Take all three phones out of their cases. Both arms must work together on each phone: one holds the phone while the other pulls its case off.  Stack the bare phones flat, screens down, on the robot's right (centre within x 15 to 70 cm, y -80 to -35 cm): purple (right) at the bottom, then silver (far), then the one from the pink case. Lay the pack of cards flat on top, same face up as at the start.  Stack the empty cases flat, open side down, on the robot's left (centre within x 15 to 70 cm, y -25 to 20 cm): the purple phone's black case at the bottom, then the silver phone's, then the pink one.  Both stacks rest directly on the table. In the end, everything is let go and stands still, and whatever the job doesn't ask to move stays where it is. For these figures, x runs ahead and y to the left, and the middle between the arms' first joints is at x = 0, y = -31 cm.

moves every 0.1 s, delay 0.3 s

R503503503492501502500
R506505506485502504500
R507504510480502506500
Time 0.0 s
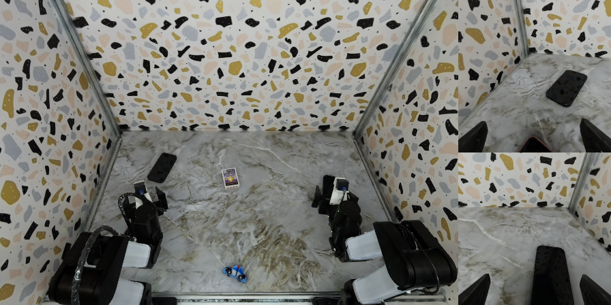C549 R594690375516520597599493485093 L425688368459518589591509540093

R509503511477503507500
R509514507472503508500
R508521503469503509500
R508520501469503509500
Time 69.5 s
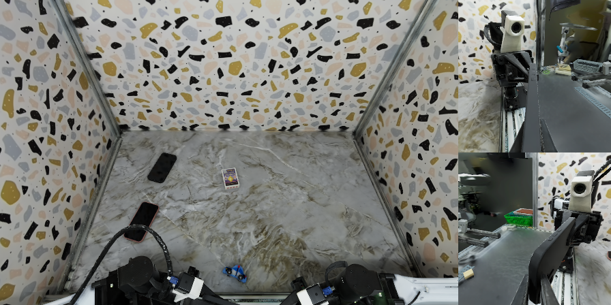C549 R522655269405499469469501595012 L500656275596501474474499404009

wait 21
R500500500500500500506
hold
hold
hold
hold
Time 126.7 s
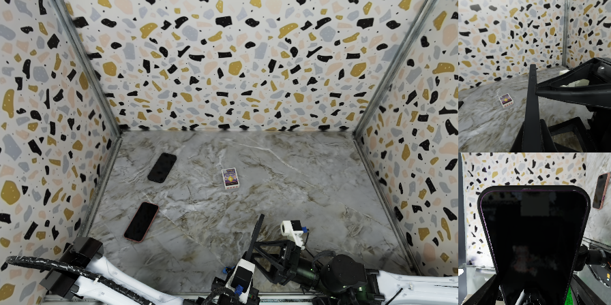C549 R515650304408492538492600501073 L513649301538502592592507462009

R507506496495505494490 L515500490493505495492
R505505499496504495490 L513499492494504496492
R504504499497504495490 L510498494496503497492
R505504498497504495490 L508496495496502497492
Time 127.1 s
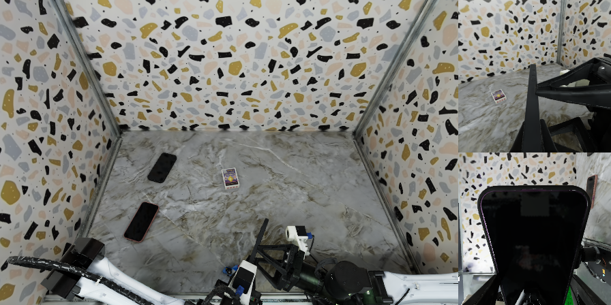C549 R517651303409497542495600496073 L515651299541506591591502458009

R506504496496503494490 L508496496497502497492
R506504497497504494490 L506495497498501498492
R504503499498503495490 L504495498
R502503500499502495490 L503495499
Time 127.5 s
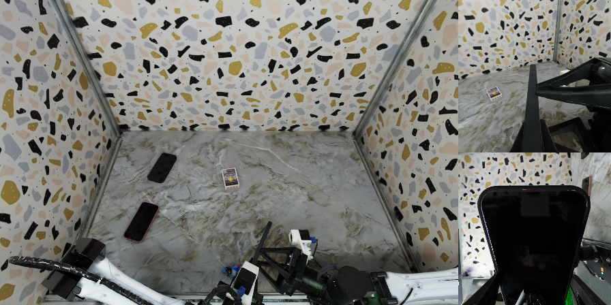C549 R519652301410499544496600493073 L517651298544508590590500456009

R501504501499501495490 L501496501
R500504501499501495490 L501496501
R500504500499501496490 L501496501
R500504500499500496490 L501496501
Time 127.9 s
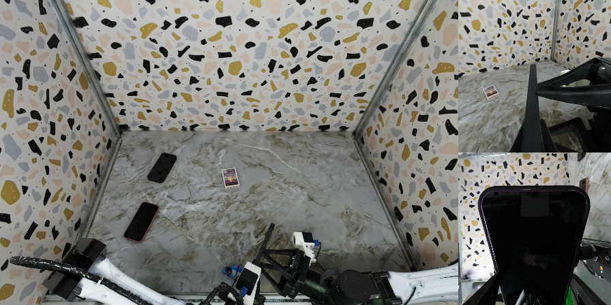C549 R520652300411501546496600492073 L518651297545509589589499455009

R500504500499500496490 L501496501
R500504500499500496490 L501496501
R500504500499500496490 L501497501
R500504500499500496490 L501497501
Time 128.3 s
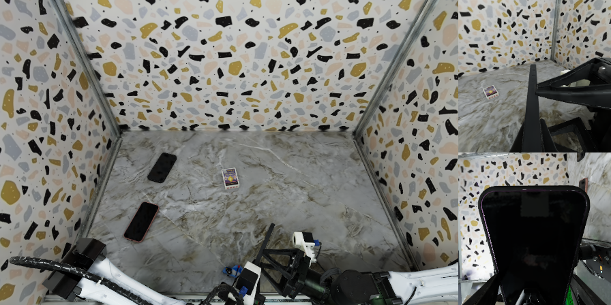C549 R520652300411501546497600492073 L518651297545509589589499455009

R500505500499500496490 L501497500
R500505500499500496490 L500497500
R500505500500500496490 L500497500
R500505501500500496490 L500497500
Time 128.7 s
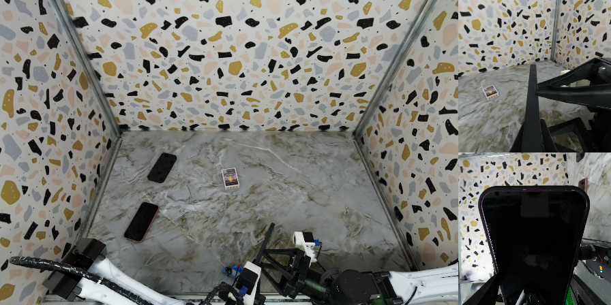C549 R520652301411501546497600491073 L518651298545509589589498455009

R500505500499500496490 L500497500
R499505500499500496490 L500497500
R499505500499500496490 L500497500
R499505500500500496490 L500498500
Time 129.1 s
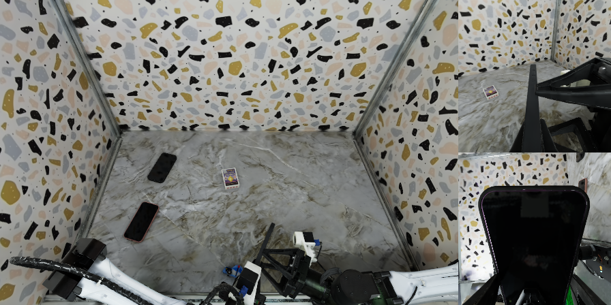C549 R521652301411501546497600491073 L518651298545509589589498455009

R499505499500500496490 L500498500
R499506499500500496490 L500498500
R499506500499500496490 L500498500
R499505500499500497514 L500498500
R499505500500500497513 L500498500
R499505500500500496511 L500498500
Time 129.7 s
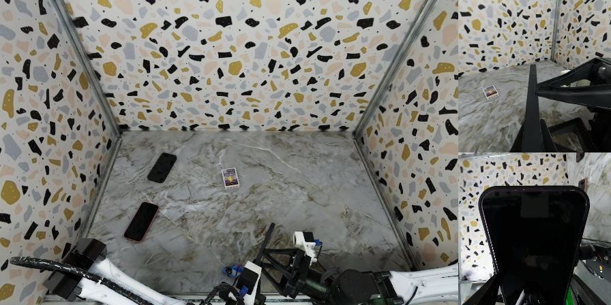C549 R521652301411502546497600491073 L518651298545509589589498455009

L495499503
L494498504503498501492
L494498504503498501492
L494498504503498501492
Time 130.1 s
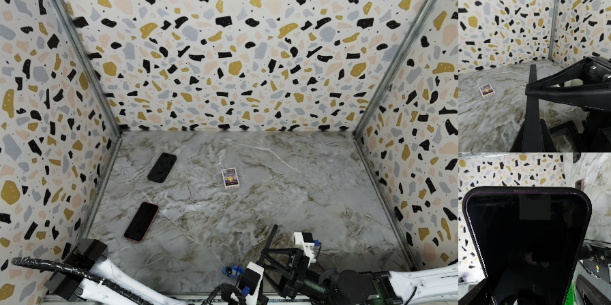C549 R520653301411504546500600491085 L520651297546510588589496454009

L494498504502498500492
L494498504502498500492
L494498503
L494498503
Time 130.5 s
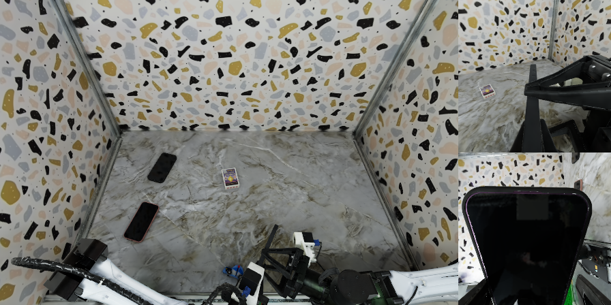C549 R520653301411505546501600491085 L520651297546510588589497454009

L495498503
L495498503
L496498502
L497498501
L498498501
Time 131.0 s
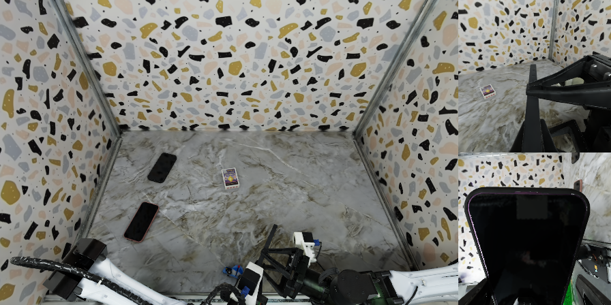C549 R520653301411505546501600491085 L519651297546510588589497454009

L499498501
L499498501
L500498500
L500498500
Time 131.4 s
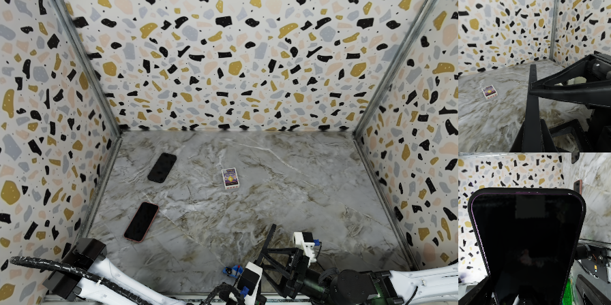C549 R520653301411505546501600491085 L519651297546510588589499454009

L500498500
L500498501
L500498500
L500498500
L500498501
